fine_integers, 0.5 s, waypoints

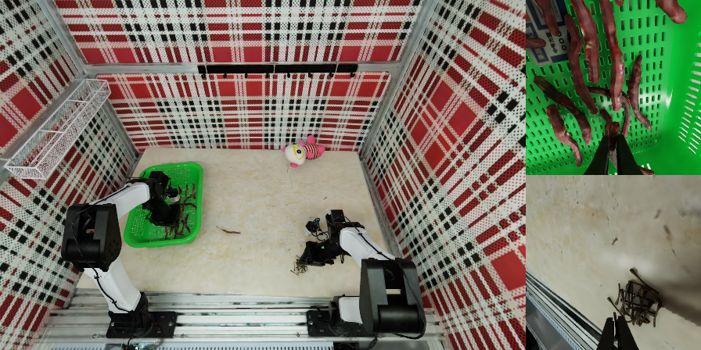R 181 -208 47, -1 57 -82, 9 -81 -57, 2. L 330 270 40, 1 -17 -98, -1 -98 17, 6. Camera -127 -70 878, 64 0 -77, 0 -100 0
18140,-20772,4653,-25273,-1251,-228,228,33008,26959,4026,29669,-186,143,605

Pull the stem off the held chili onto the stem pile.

17063,-20942,4196,-25335,-1046,211,0,33456,27455,3700,29878,-271,299,444
